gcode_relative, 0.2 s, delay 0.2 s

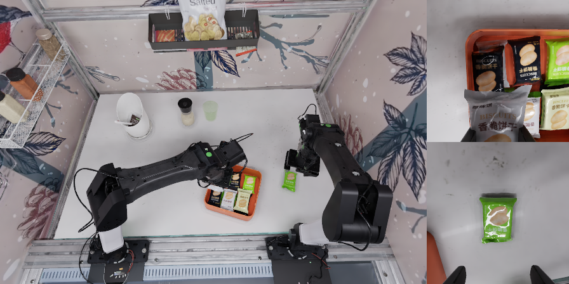R 241 -328 101, -1 0 -100, -31 -95 0, 60. L 216 -43 111, 21 -11 -97, -33 -94 4, 36. Camera -91 -34 866, 52 1 -85, -2 -100 -2

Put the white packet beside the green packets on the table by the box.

T1 G91 G1 X0.1 Y0.3 Z-0.4 A0.0 B0.0 C0.0 S60.5
T2 G91 G1 X-8.2 Y27.5 Z-1.7 A0.2 B-0.3 C0.1 S33.3
